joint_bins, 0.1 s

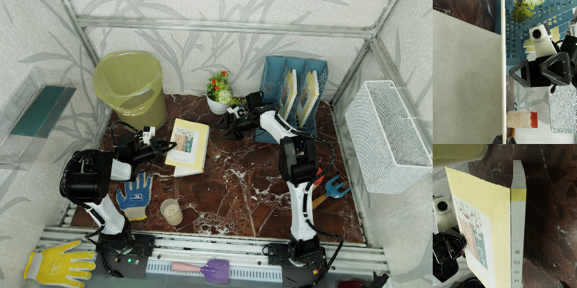R joints 19 132 107 -41 -58 31, 439 -7 121, -6 87 -49, -3 -49 -87, 64. L joints 4 101 29 52 58 -67, 362 175 117, 53 -83 -18, -1 -21 98, 2. Camera -143 -29 938, 54 3 -84, 6 -100 0

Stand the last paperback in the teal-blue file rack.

133 130 127 134 131 134 174 128 128 128 129 129 128 0
